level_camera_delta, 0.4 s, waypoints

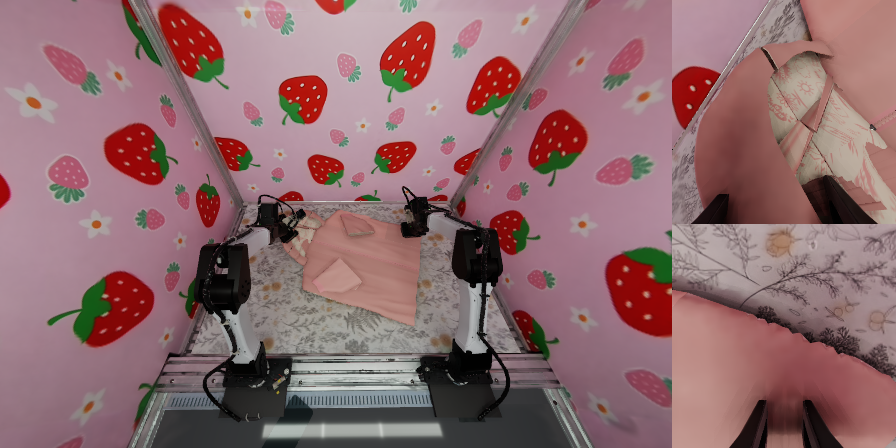R 332 776 581, -4 92 39, 100 0 8, 25. L -197 705 563, 25 71 66, 59 43 -68, 61. Camera 799, 0 77 64, 100 0 0

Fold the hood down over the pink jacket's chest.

R500517492496499500502 L525480491514501544489
